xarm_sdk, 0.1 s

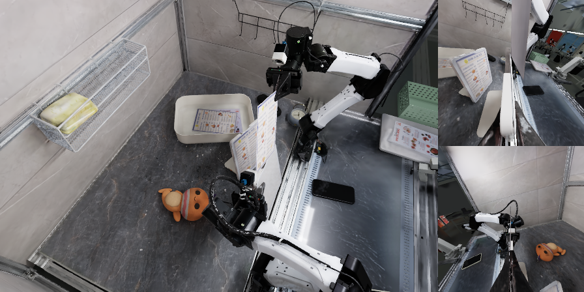R 150 -61 447, 5 100 -6, 97 -6 -24, 0. L 111 112 239, -12 -97 -20, -96 6 28, 14. Camera 75 510 955, 24 -55 -80, -92 -40 0
right.set_servo_cartesian([149.9, -60.6, 446.7, -104.7, -75.4, 11.5])
right.set_gripper_position(4)
left.set_servo_cartesian([111.5, 111.6, 238.9, 125.2, -70.1, -40.7])
left.set_gripper_position(124)

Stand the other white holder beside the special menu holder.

right.set_servo_cartesian([152.3, -46.1, 444.9, -126.4, -71.6, 33.1])
right.set_gripper_position(0)
left.set_servo_cartesian([111.6, 111.5, 238.9, 125.0, -70.0, -40.5])
left.set_gripper_position(0)
